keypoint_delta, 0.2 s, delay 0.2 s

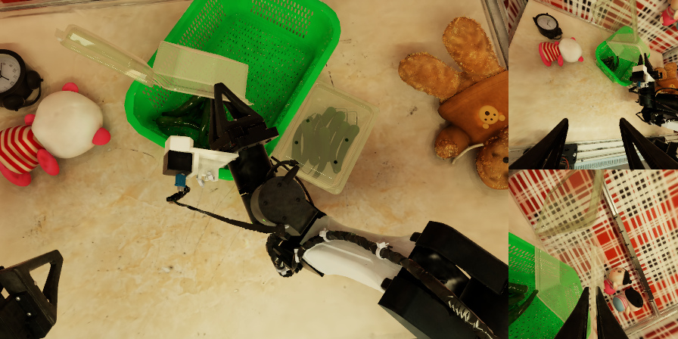R -49 542 266, -38 -19 91, 45 -89 0, 12. L -243 450 19, 11 76 65, 93 -31 20, 72. Camera 749, 0 96 28, 100 0 0

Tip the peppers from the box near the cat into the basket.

R504457500498487496496496496 L500500500500500500500500500
